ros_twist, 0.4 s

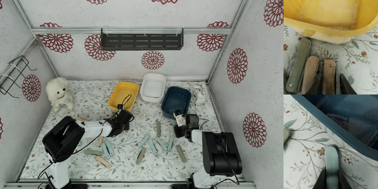R 341 -274 15, 57 23 -79, 34 -94 -2, 23. L 377 63 26, 65 -1 -76, -1 -100 1, 28. Camera -130 -62 893, 64 0 -77, 0 -100 0

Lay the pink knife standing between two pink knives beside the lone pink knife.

right_twist: {linear: {x: -0.044, y: -0.009, z: 0.180}, angular: {x: 0.01, y: 0.00, z: 0.03}}
right_gripper: {position: 0.000}
left_twist: {linear: {x: -0.031, y: 0.033, z: 0.121}, angular: {x: -0.11, y: -0.13, z: -0.04}}
left_gripper: {position: 0.027}
